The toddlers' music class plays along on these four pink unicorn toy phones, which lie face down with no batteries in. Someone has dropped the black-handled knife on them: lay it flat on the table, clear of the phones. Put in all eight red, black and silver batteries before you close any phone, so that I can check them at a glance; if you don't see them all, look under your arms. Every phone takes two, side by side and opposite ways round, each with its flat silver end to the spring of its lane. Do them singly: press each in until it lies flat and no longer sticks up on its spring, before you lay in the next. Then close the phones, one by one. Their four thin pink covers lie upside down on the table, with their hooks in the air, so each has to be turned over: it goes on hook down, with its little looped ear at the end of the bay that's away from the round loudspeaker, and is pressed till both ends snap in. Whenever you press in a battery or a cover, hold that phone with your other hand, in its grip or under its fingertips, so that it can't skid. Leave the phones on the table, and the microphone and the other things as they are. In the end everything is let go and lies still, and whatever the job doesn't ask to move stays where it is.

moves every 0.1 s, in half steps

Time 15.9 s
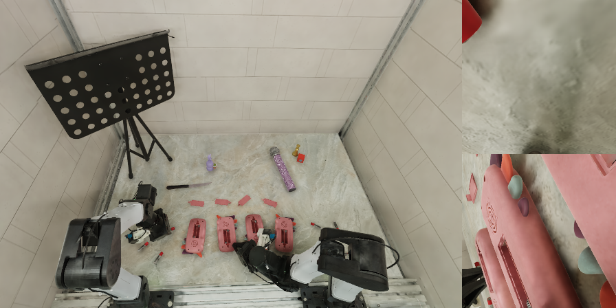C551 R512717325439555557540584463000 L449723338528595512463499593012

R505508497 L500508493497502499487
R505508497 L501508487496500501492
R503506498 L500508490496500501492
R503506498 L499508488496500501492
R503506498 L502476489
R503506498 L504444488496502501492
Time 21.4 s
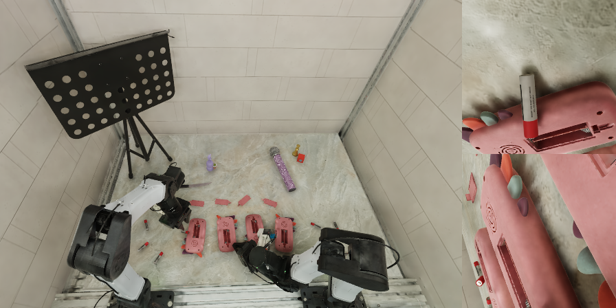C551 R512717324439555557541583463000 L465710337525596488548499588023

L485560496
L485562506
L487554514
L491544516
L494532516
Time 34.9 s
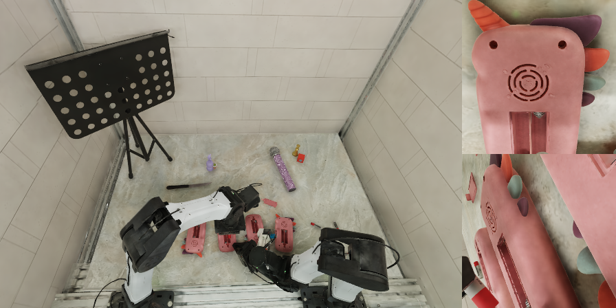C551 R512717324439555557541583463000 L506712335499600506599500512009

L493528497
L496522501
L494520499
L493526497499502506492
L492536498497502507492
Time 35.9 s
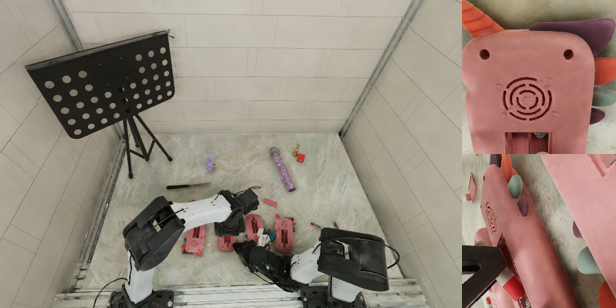C551 R512717324439555557541583463000 L506716335499600507599500512009

L494522499
L496520498
L496520498
L496518498
L498514497
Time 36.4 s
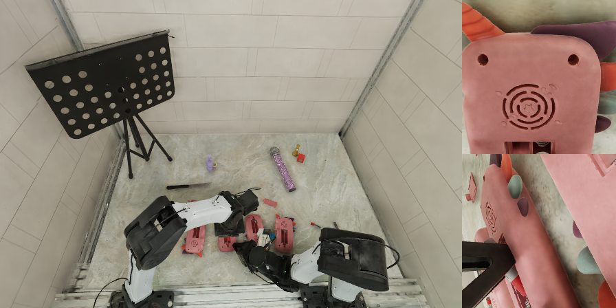C551 R512717324439555557541583463000 L506718335499600507599500512009

L498510497
L498510497
L498498497
L498486497
L498488497
L499488498
L499488498
L499488498
L499488498
L499488498
L499488498
L500490500
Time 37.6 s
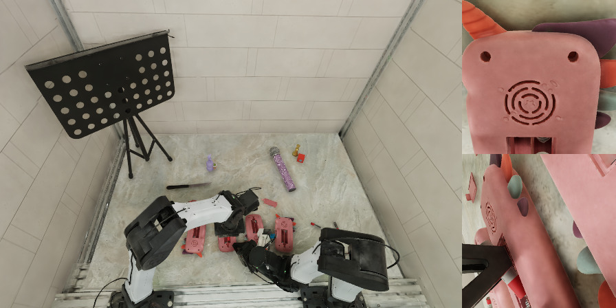C551 R512717324439555557541583463000 L505717335498600506599502512009

L503494486491500497492
L506498474484500494492
L507498475485500493492
L507498483491500494492
L509498492494498495492
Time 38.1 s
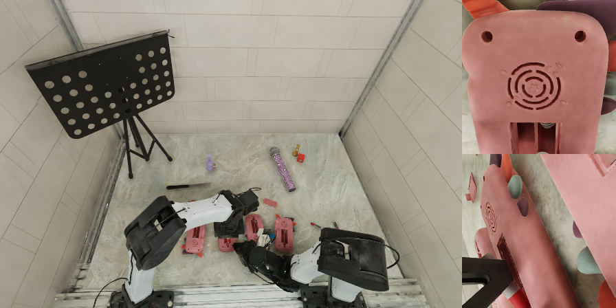C551 R512717324439555557541583463000 L505717333498600502599502511009

L507498493494498495492
L507498493494498495514
L507500493495500496509
L505500494495500496507
hold
hold
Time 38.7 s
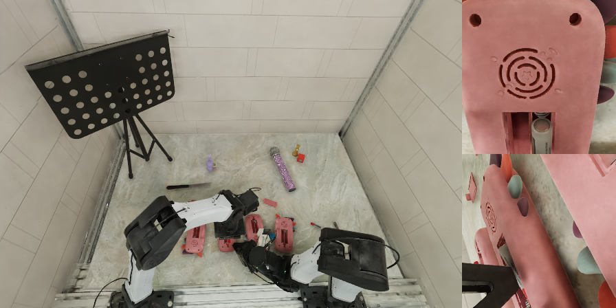C551 R512717324439555557541583463000 L506717331500600499599500511018

hold
L501500504
L498482511508498502500
L497464517517500503500
L494464526508500502500
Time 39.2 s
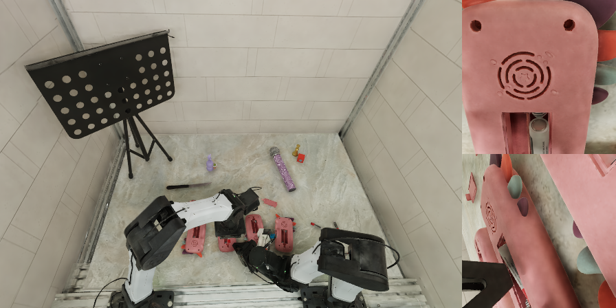C551 R512717324439555557541583463000 L506715332499600500599501511018

L492466535497500499500
L492474527494500499482
L489488515494500502482
L487508495493502505500
L491512487495502506500
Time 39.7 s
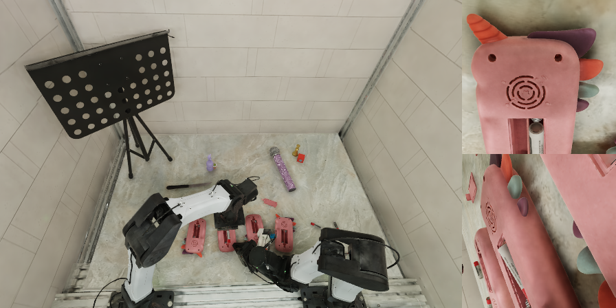C551 R512717324439555557541583463000 L506710337501600500599499513000

L494510492
L494508492
L495522493
L497534495
L498532497
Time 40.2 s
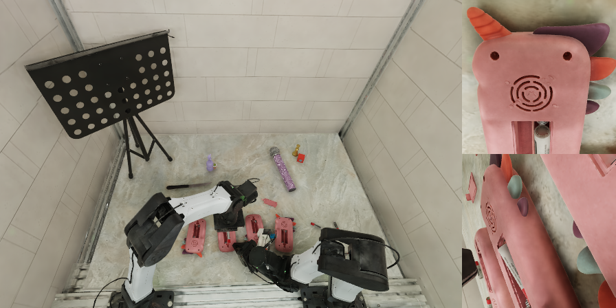C551 R512717324439555557541583463000 L505712336500600499599501512000

L499522498
L504508502
L502504503
L502508503
L501514502
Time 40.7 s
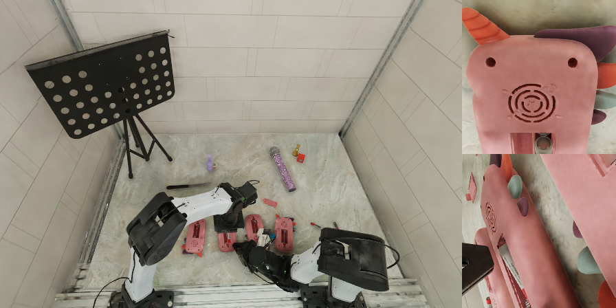C551 R512717324439555557541583463000 L505715336499600498599501512000

L501518502
L501520502
L501516502
L501510502
L496518498498500501500
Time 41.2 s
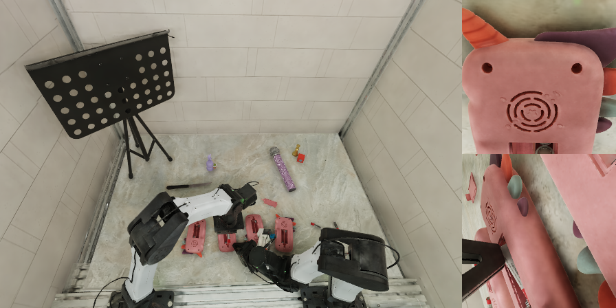C551 R512717324439555557541583463000 L505717336499600498599501512000

L491528494498500504500
L489536491495500506500
L485546489493500507500
L481554484492500510500
L478564482489500512500
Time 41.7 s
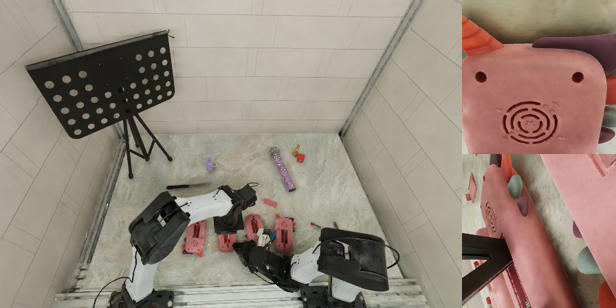C551 R512717324439555557541583463000 L505719336499600499599501512000

L480552482491500511500
L476550480489500512500
L476550480489500512500
L476550480489500512500
L476550480489500512500
L476550480489500512500
L476550480489500512500
L476550480489500512500
L489504491495500506500
L499458503500500500500
L499450503
L499442503502502499500
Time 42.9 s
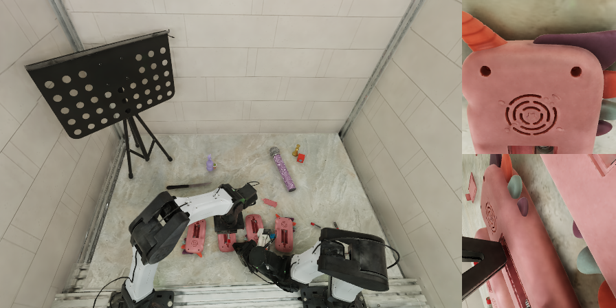C551 R512717324439555557541583463000 L505717336498600498599502512000

L479446495503512493500
L461446486503522491500
L431450474507538485528
L412458471509552482528
L391468466514564478518
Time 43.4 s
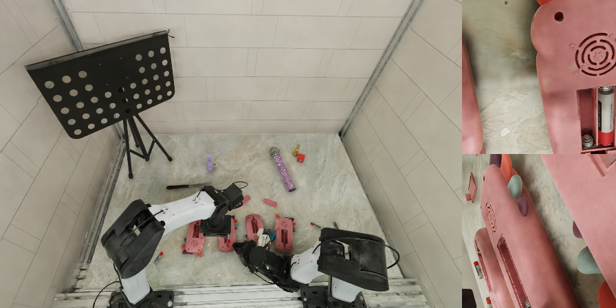C551 R512717324439555557541583463000 L495711331501600498600499497027

L388472468518572473500
L388474468525574473500
L391476468531574474500
L392478467537568479500
L391482466539560486500
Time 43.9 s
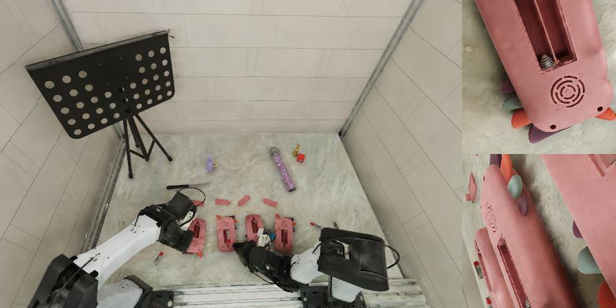C551 R512717324439555557541583463000 L465708321515598509591489459028

L396490465539548493500
L398500461536538499500
L412520461527530503500
L426534463521522505500
L464526479513522501500
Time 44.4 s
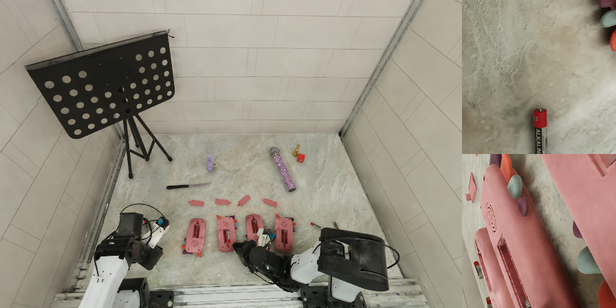C551 R512717324439555557541583463000 L443711314515595525587499451028

L492510491509522499500
L510494508511522498500
L511492509509512496500
L508492509509506496500
L508492509508504494500
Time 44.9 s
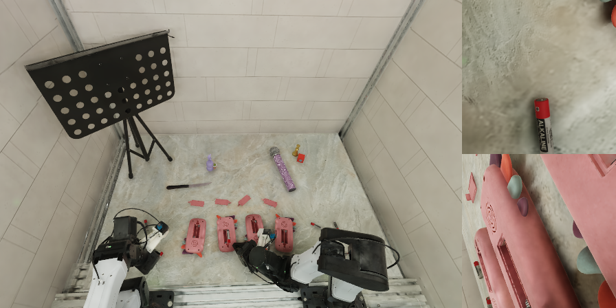C551 R512717324439555557541583463000 L442712312517595525583500444028

L506494508507502495500
L505496507
L501496504
L499498506
L498498504
